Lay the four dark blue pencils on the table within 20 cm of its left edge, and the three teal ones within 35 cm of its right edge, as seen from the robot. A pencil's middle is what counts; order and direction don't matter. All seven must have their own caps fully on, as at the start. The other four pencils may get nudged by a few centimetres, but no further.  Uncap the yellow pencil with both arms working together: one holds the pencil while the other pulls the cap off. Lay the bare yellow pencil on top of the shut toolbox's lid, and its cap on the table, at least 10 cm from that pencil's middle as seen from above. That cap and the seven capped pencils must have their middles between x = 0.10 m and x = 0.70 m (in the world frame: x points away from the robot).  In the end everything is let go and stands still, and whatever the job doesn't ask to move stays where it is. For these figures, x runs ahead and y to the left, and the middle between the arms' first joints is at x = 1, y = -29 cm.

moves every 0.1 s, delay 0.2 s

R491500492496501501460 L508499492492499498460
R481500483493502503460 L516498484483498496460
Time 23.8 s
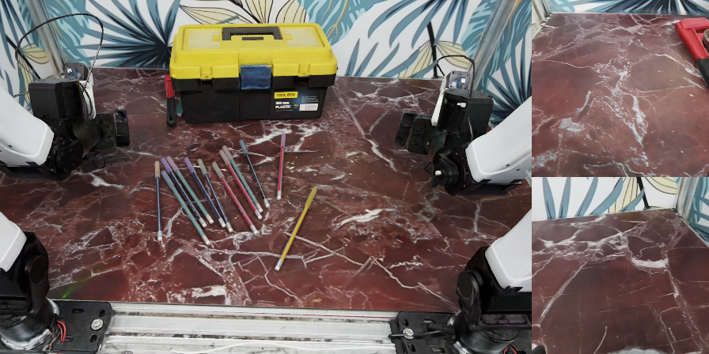C545 R587608401526534590596495474094 L420614404487541590599504513094

R462497465489503504460 L527492474474497493460
R451498450487505505477 L533491466467495492477
R447504437482508505487 L533503454458493491487
R452512432478513504500 L530516442450492492500
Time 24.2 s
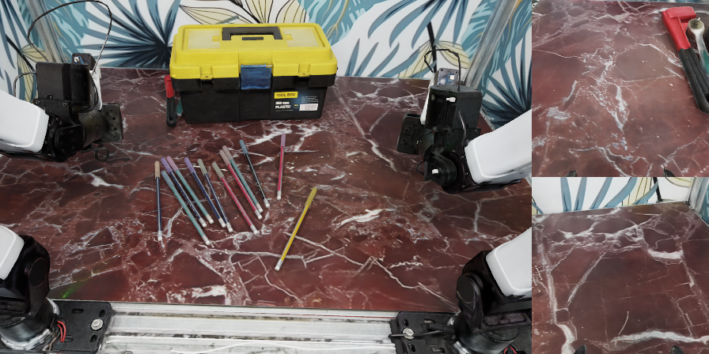C545 R573604395520539590598498480035 L429606401491554584599500510034

R458512431476516503500 L527520435446491493500
R462509431476518502500 L527517432445491493500
R467507429477519500500 L529514431447491493500
R469507429478519499500 L531509430449492493500
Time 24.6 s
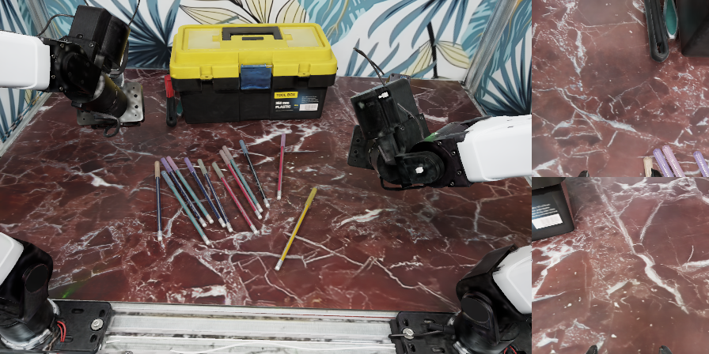C545 R550605379513556582598503482034 L440605392495580559599496513032

R470503429480519499500 L527505435454493494500
R470499431482518499500 L523501442458493495500
R466497433483516500500 L511500455469494497500
R463497434483515500500 L503500467480495499500
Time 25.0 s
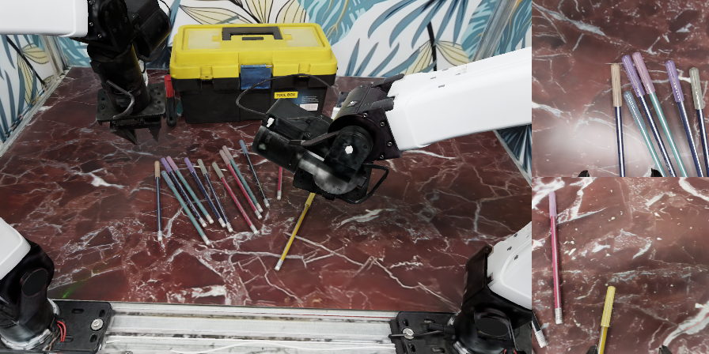C545 R528606359516574565597502474034 L451605378500598520598496518032

R474498446484513499500 L498499476488497500500
R485498457486512498500 L498498484492498501500
R503498475490509496500 L498498489495499501500
R510497486495506494500 L498498491496499501500
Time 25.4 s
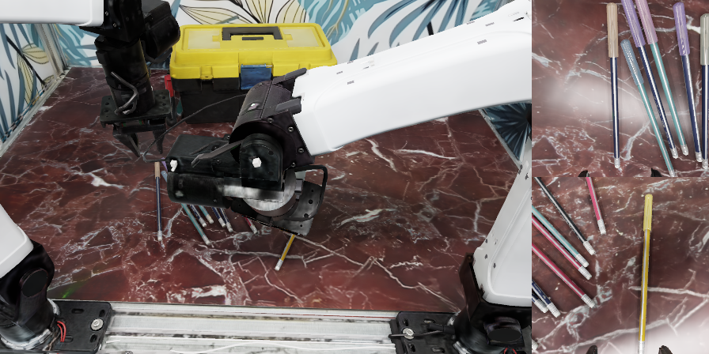C545 R509606341515585551594504466033 L454606371502600502598498522032

R514498493498504494500 L499498494497499501500
R512498496499502494500 L500498496
R510497497500501494500 L500499499
R510497498500500494500
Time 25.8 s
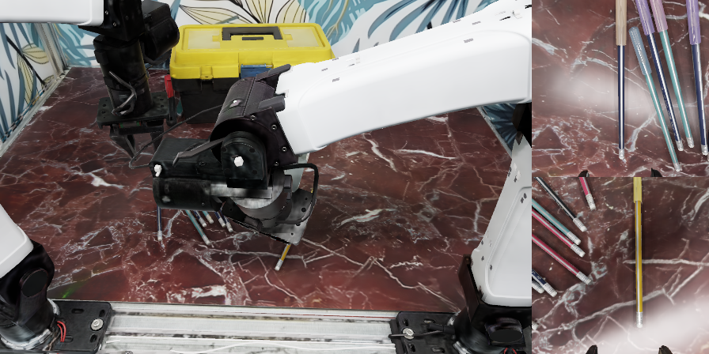C545 R508606336517588544592503460033 L453605369501600499597500523032

R508497499500500495500
R506498500500500496500
R504499500
hold
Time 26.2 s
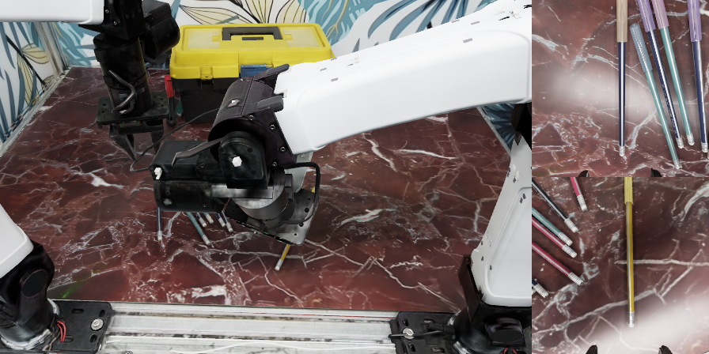C545 R510606336520588543591499459033 L453605369500600499597500523032

hold
hold
hold
hold
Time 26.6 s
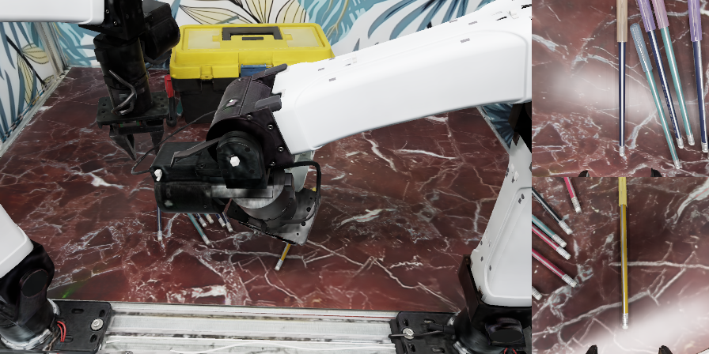C545 R511605336522588543591498459033 L453605369500600498597500523032

R502507507501500500493 L501512499500500500493
R505515514501500500493 L501525498500500500493
R511533528 L502545495
R516547540 L503558494
R512547539501498502500 L504557498
R503540533502495504500 L506550503504500498500
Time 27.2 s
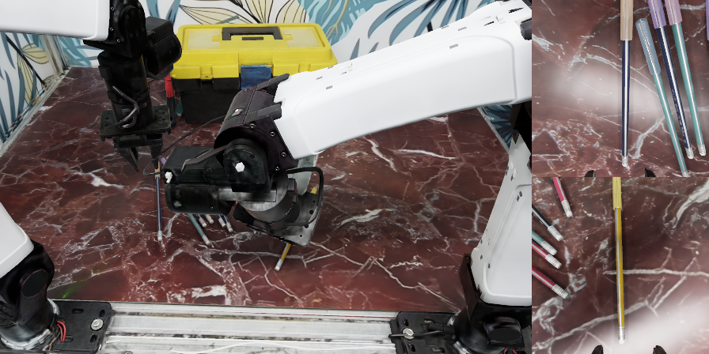C545 R515612339524587542590495457027 L452613367499600496597502523026

R494535524503494505500 L506535508506500497500
R493535519503495504500 L506526508505500497500
R494529514503496503500 L505519507504500498500
R495522510503497503500 L503518504
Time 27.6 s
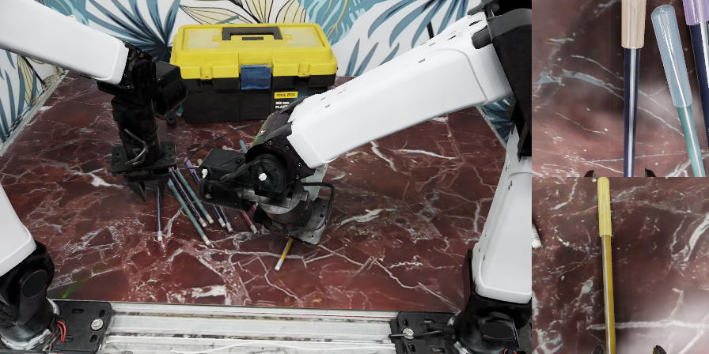C545 R519624348524588541590495457027 L453628365499600495597502523026

R496516508503497503500 L501513500
R497514507503498502500 L500509498
R500511506 L500505498
R501507506 L499505497
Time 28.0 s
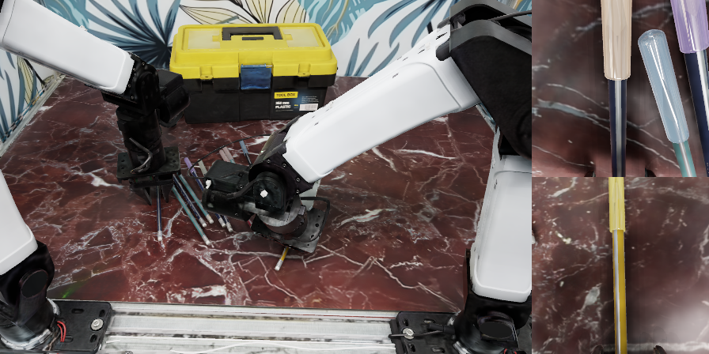C545 R518632349521588542591498459027 L454632367501600498597500523026

R502505505 L499505496
R503505504 L499505495
R503505504 L499503496499500500474
R504505504 L499500497500500500474
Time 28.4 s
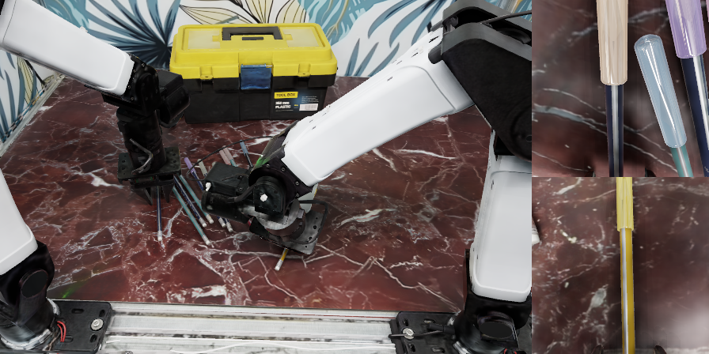C545 R517632350520588543591499459027 L454633367501600498597499523026

R504504502500499499474 L499488497500500500491
R503503501500500499474 L499476497500500501495
R503491499498500499490 L500464499500500500495
R503478498 L501453501501500500495
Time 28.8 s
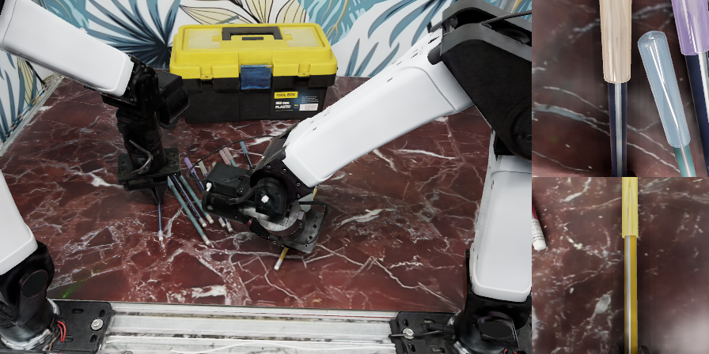C545 R517632351520587546592500460008 L454633367501600498597500523006

R503466498 L501462503
R500455498 L499475498
R496459499499500503496 L497488495
R498471499 L498491496
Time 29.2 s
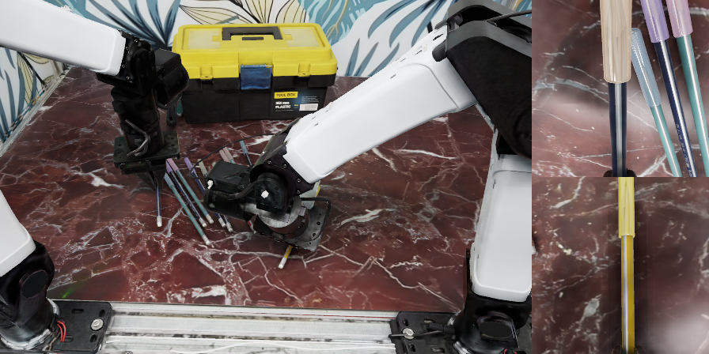C545 R519628351523587544591496460006 L454623368501600499597499523006

R501483497 L499490500
R499488497 L500490501
R497488498 L500491502
R496488499 L501492503
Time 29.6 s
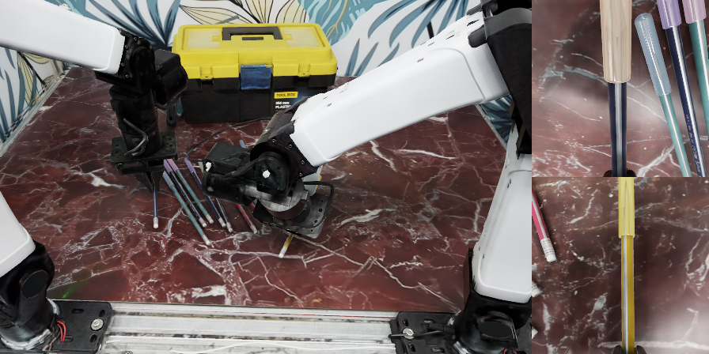C545 R519624351523587544592496460006 L454623366500600496597501523006

R496488500500500503496 L501495502
R496490500501500503496 L500498501
R498495500
hold
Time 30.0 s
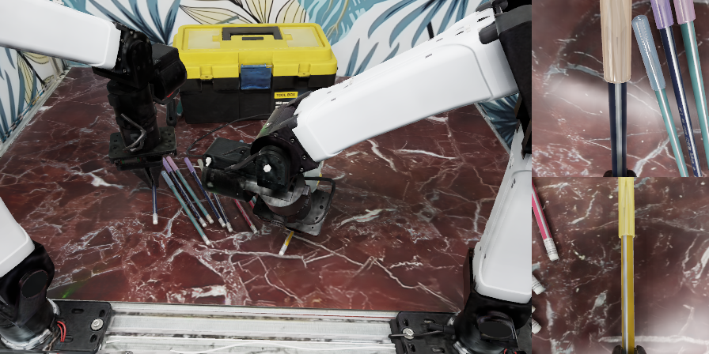C545 R519621351521587544592498460006 L454620366501600498597500523006

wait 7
R497497501501498503496 L487500501
R496494503501496506496 L474500500
R494491504502494509496 L446500498
R495490504502492511496 L423502493
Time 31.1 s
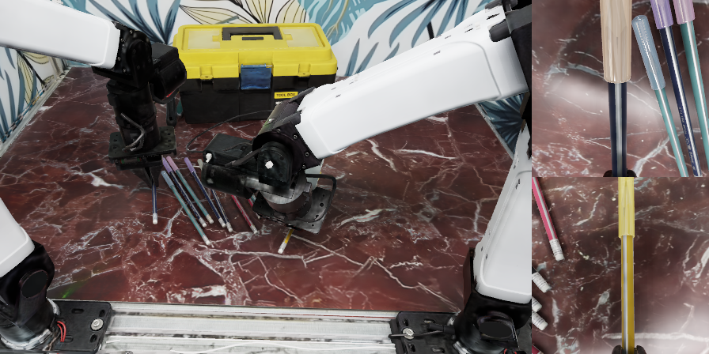C545 R518620351520587544592499460006 L453620367501600499597499524006

R496492505502491511496 L411504491498504501495
R495493506502490512496 L411503490498508500495
R493493507502489513496 L414505489497511500495
R492492506502488514496 L415506488497512499495
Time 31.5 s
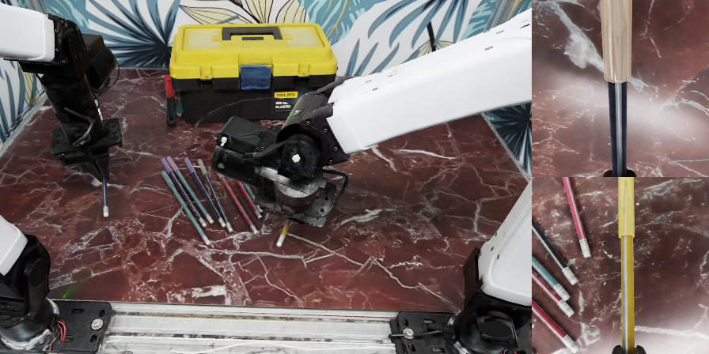C545 R517616352506587548594511468006 L424618368500600501594499533006

R489492506503487515496 L425513490497513498495
R488491506503487515496 L434519495497513498495
R487491506503487515496 L454530499498513498495
R486490507503487516496 L468536502500512499495
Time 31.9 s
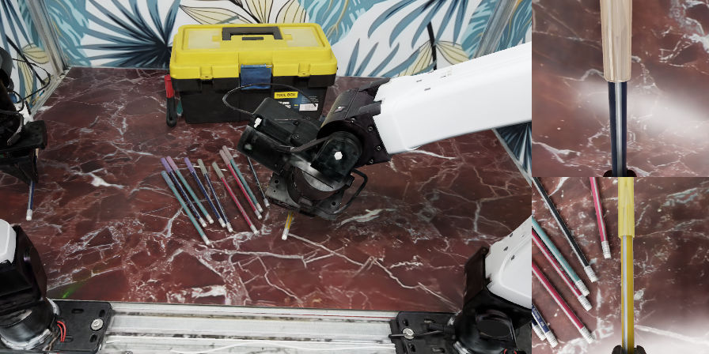C545 R516613353491586550594523477006 L399619365500600499594501533006

R486489506503487515496 L483533505502509499495
R486488506504488515496 L492529504502507499495
R485488506504489514496 L498521501501505499495
R486489506504489513496 L500515500500503498495
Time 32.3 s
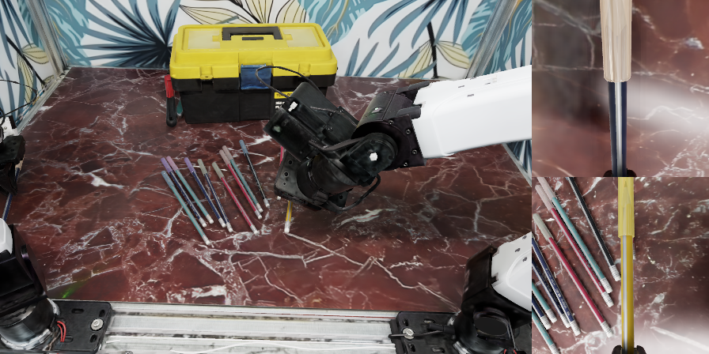C545 R514610355473582550592537488006 L389628366500600498597500525006

R488492505503492510496 L501512498
R490495503502494507496 L502511497
R491497502502496505496 L502511496499501498495
R494498502502497504496 L502511496499501498495
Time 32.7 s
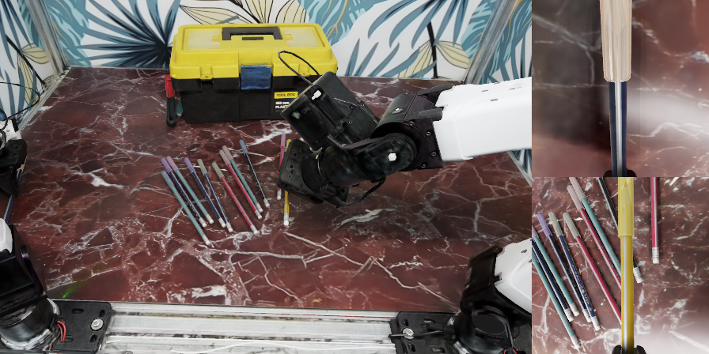C545 R513608356464579550589544494006 L388629367499600499597501524006

R495499502502498504496 L502498496499501498521
R496499502502498504496 L502482498499501498521
R496498502501498503496 L521462502500501496516
R496497502 L539445507501502494500
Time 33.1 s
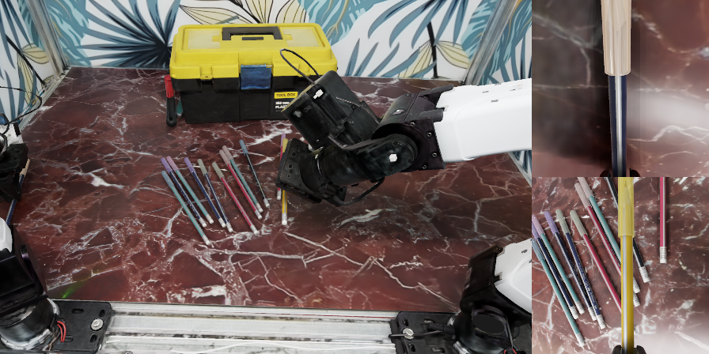C545 R512608356462578549589546496006 L388631366500600498597500523017

R497497502 L564447509502502490500
R498498501 L582457508502502485500
L591472503499501480500
L593479502498499478500
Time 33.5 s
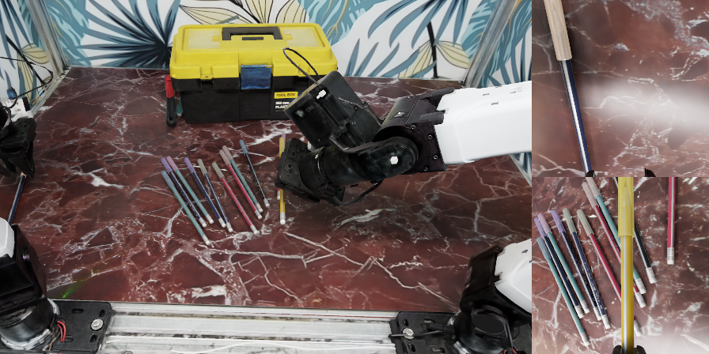C545 R511607356459577549588548498006 L403617370506600502599494515025

L592479505500499477500
L592476509502498477500
L591474511503498476500
L591474514503499475500
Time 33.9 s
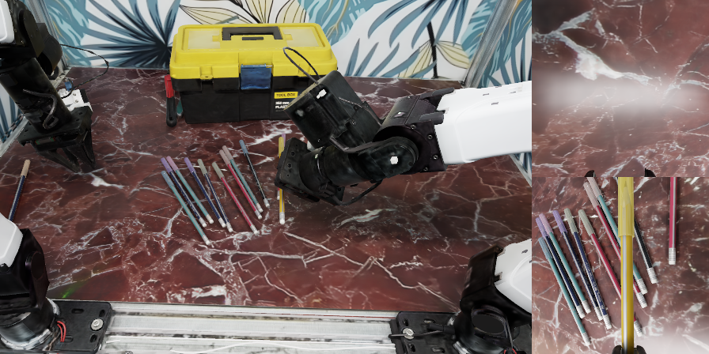C545 R510607356459577549588548498006 L428614370523597497597477509025

L592474517504499474500
L593474519504499473500
L594476520503499473500
L594477521502500474500
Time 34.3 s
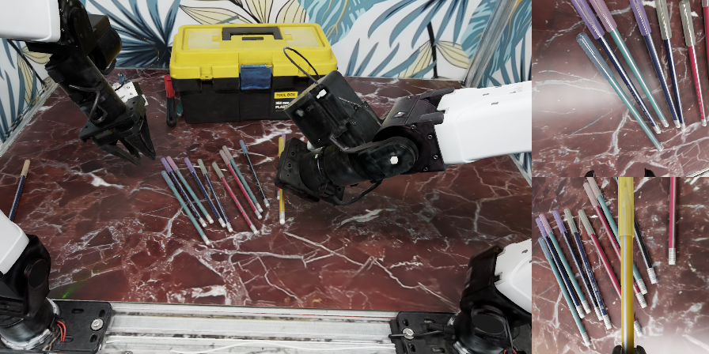C545 R510607356459577549588548498006 L459608372546589497589454504025

L594475522502500475500
L594473523503500476500
L578474520503500477500
L562477518503500478500
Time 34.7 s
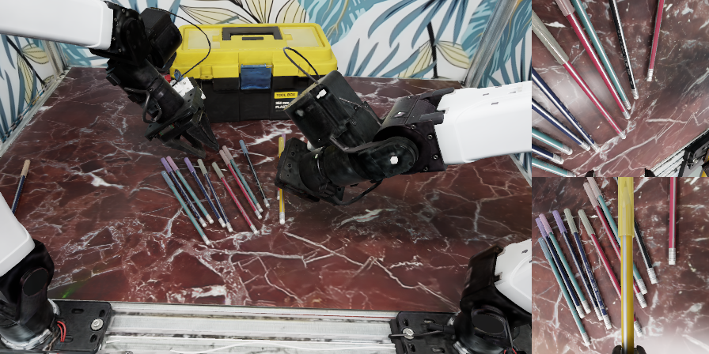C545 R510607356459577549588548498006 L483606374561579494579439501025

L538480514502499484500
L523483511502499489500
L514484508502499492500
L511485506502500494500
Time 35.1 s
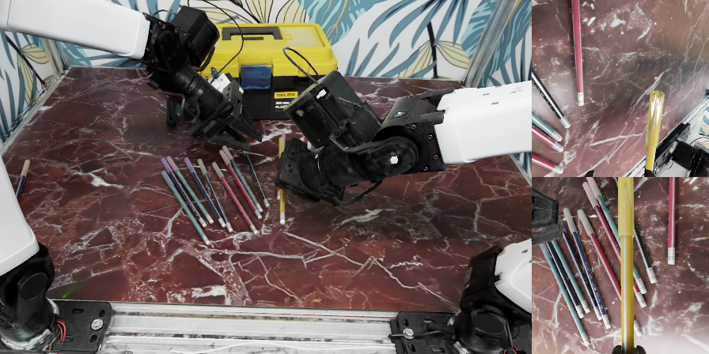C545 R511607356459577549588548498006 L499604377573569494569427501025

L510487505502500495500
L509488504502501495500
L508490503502501496500
L506493501502501498500
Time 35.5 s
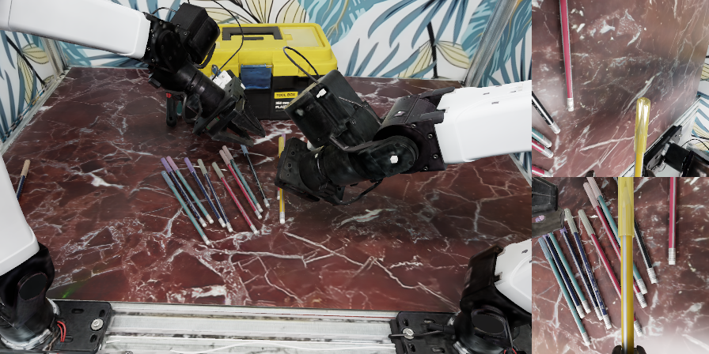C545 R511607356459577549588548498006 L501602378575566496566425501025

L503497500
hold
hold
hold
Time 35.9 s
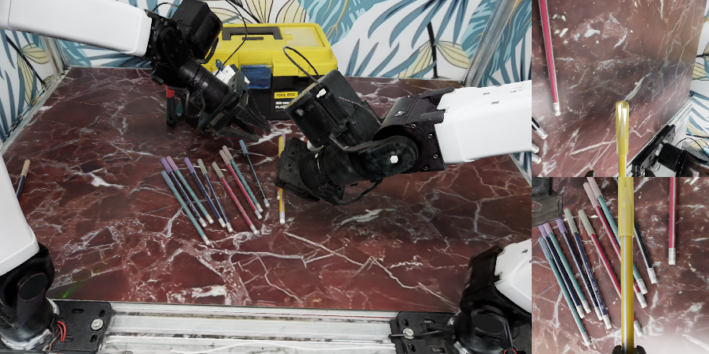C545 R510607356459577549588548498006 L502600379576565496565424499025

L506505500
L514511500
L522518500
L525524501
L519522503
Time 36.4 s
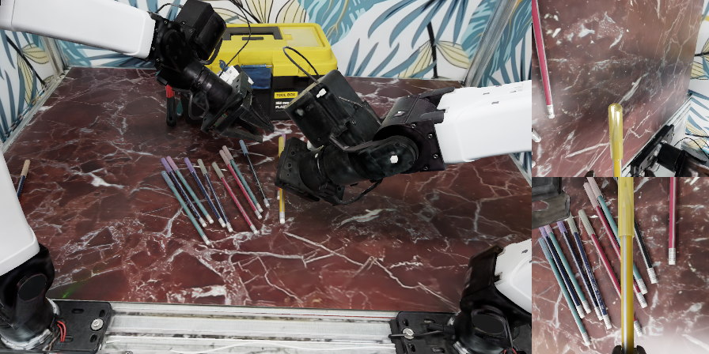C545 R510607356459577549588548498006 L505601378577564495564423498025

L513517505501497501500
L505511506501497501500
L500508505501497502500
L498508503500497502500
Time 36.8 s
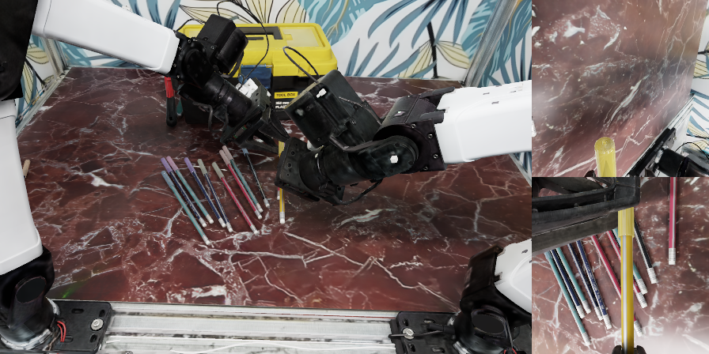C545 R511607356459577549588548498006 L512606377577563493563423498025

L497508502500498502500
L497508502500498502500
L497508502501498502500
L497508501500498502474
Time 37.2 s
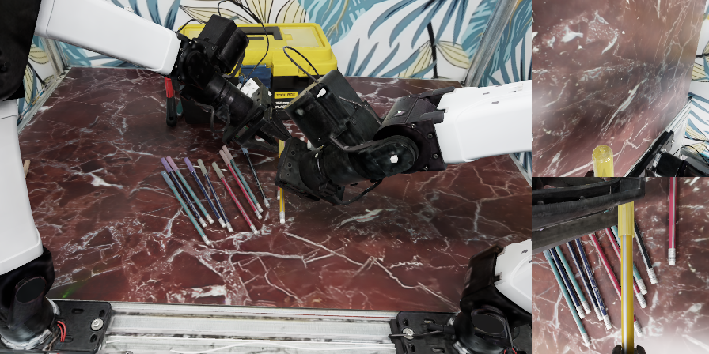C545 R511607356459577549588548498006 L512606378577563494563422499025

L497508500500499502474
L499503498499500501490
L500501499499501500492
L500501499499501500492
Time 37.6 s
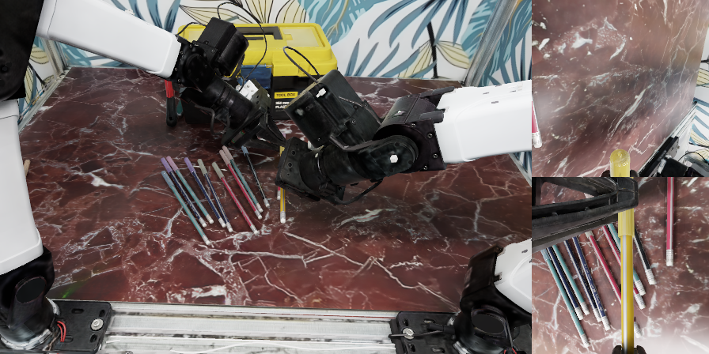C545 R511607357460577550588548497006 L512608379576565497565424499008

L500501499499500500492
R500500497 L500500500
R500500494 L500500501
R500500489 L500500502
R500500484 L500500504
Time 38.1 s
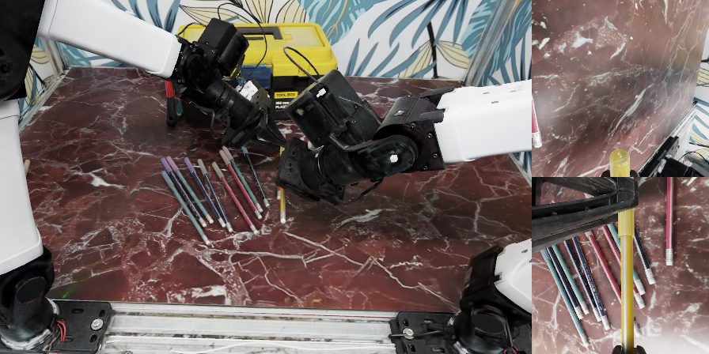C545 R511607356460577549588548497006 L512608379576564496565424499008

R500499477 L499499506
R500498474 L500497507
R500497475 L501496507
R500497478502501502496 L501495507
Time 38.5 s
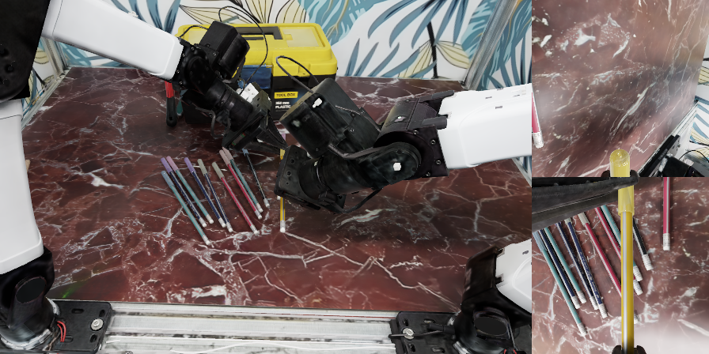C545 R511608350461578548589546497006 L512609379576565495565424500008

R500497486502501502496 L501495506
R502499494502502502496 L501495505
R506501501502503500496 L501494504
R506502502502502499496 L501494503
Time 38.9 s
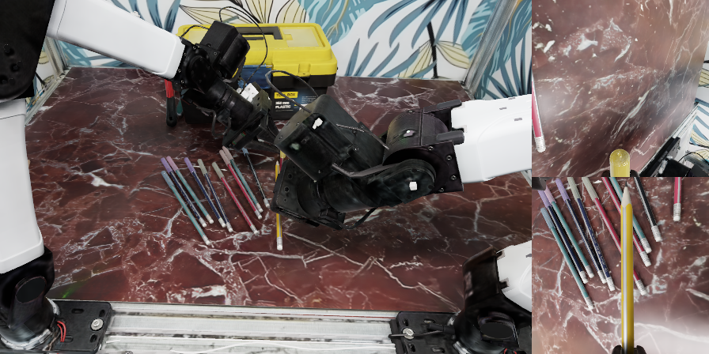C545 R509606344458577548588548499006 L512609380576565495565424501008

R506502501 L500494503
R506502501 L500495502
R506503500 L500496501
R504503500 L499498501
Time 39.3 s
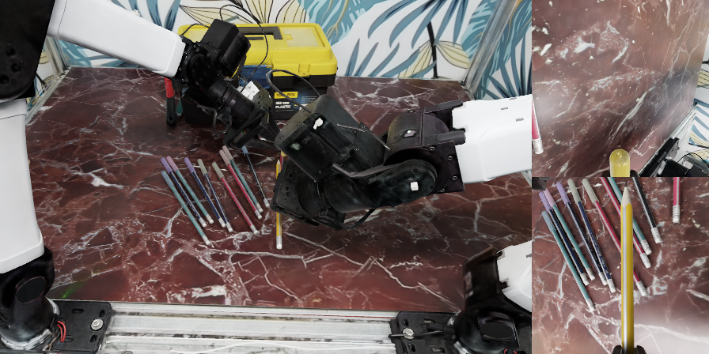C545 R509606345459577549587548498006 L512608380576565496565424500008

R502502500
hold
hold
hold
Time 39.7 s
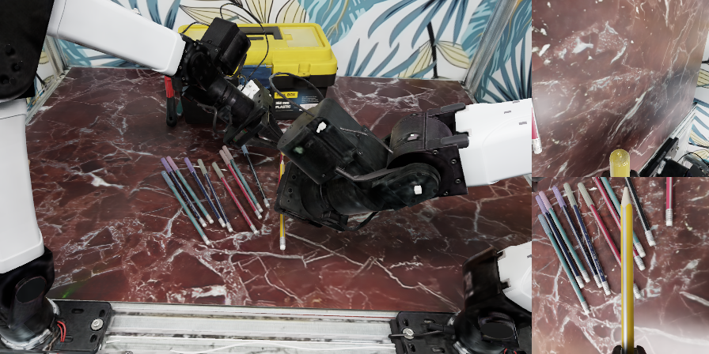C545 R510607345460577550588548498006 L512608380576565495565424500008

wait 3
R503493508 L488501495501501509492
R507486517 L476504489501501518492
R514471536504493494496 L450510479501500529492
R518457549508485488496 L427514469501499537492
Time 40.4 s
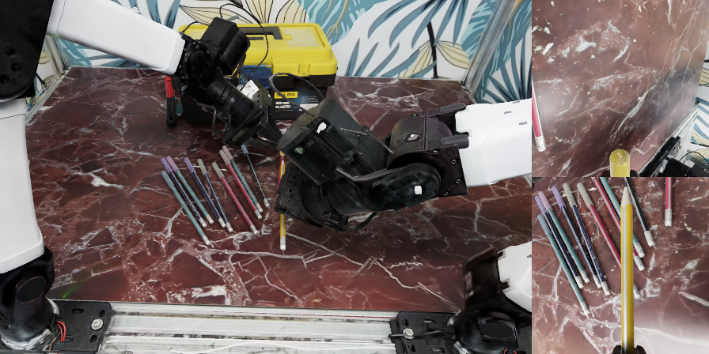C545 R511607346460577550588548497006 L511609380574567495567426499008

R518447556512476482496 L411517461501500542492
R518448555514469476496 L400523457500500547492
R516459555515463470496 L396531455499500548492
R513468557515460466496 L394533454499500548492
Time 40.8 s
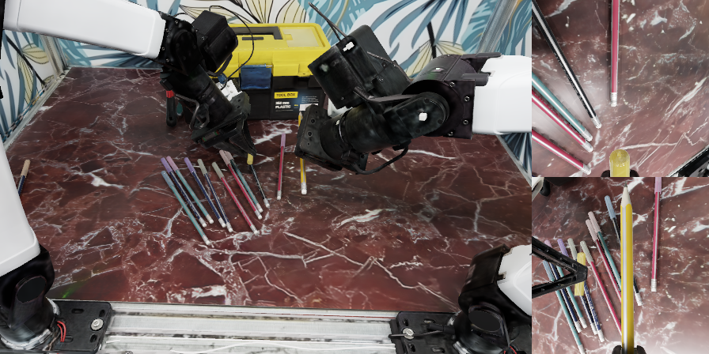C545 R519592364465575556591540504006 L494610374552586497585448497008

R506476562515459464496 L405533459499500540492
R499479567517458465496 L417532467500500532492
R491486571518457465496 L439535478501501522492
R486492574518458466496 L456538485501501514492
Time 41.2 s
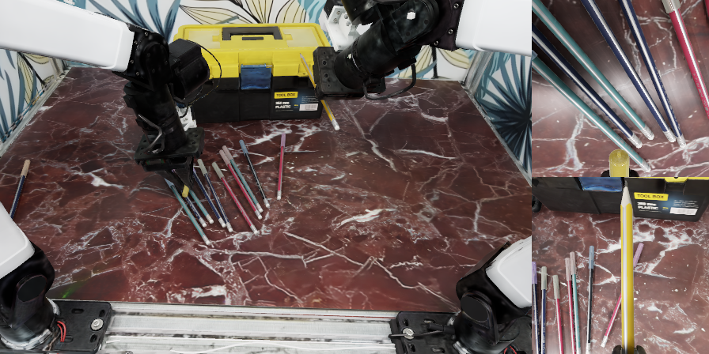C545 R526579390474576560593503537006 L464620360513599496599487498008

R482495576519459467496 L475531494503501508492
R480497579519461469496 L486523500504501505492
R479496581519463471496 L492514503504501504492
R478495583519466474496 L492510501502500504492
